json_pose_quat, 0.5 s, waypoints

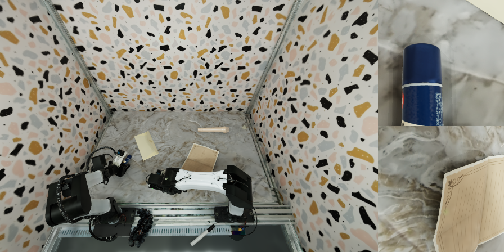R 155 -34 120, 52 -17 -84, 78 -32 54, 44. L 277 326 14, 64 -27 -72, -39 -92 1, 44. Camera -126 -61 883, 64 -2 -77, -1 -100 1
{"right": {"position": [0.155, -0.034, 0.120], "rotation": [0.224, 0.793, 0.540, 0.173], "gripper": 0.044}, "left": {"position": [0.277, 0.326, 0.014], "rotation": [0.078, 0.909, -0.181, 0.367], "gripper": 0.044}}

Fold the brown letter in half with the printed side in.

{"right": {"position": [0.178, -0.057, 0.127], "rotation": [0.303, 0.777, 0.519, 0.189], "gripper": 0.043}, "left": {"rotation": [0.077, 0.910, -0.181, 0.366]}}
